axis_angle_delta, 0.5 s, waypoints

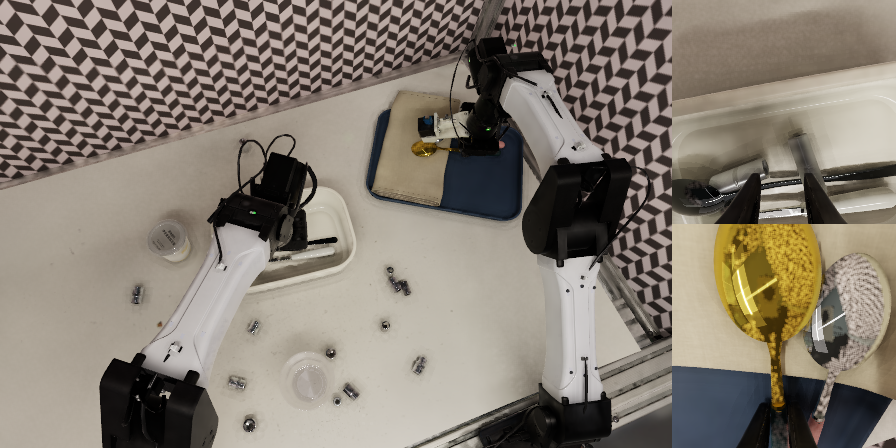R 509 -427 20, 8 -2 -100, 91 -40 9, 11. L 451 -12 42, 31 -8 -95, -28 -96 -1, 30. Camera 142 1 766, 37 -15 -92, -35 -94 1

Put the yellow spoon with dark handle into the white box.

right position: -0.5 1.2 4.1; rotation: 0.05 -0.31 0.95 2.0; gripper: 0.0
left position: -0.3 1.4 7.5; rotation: -0.43 -0.76 -0.48 8.6; gripper: 3.4
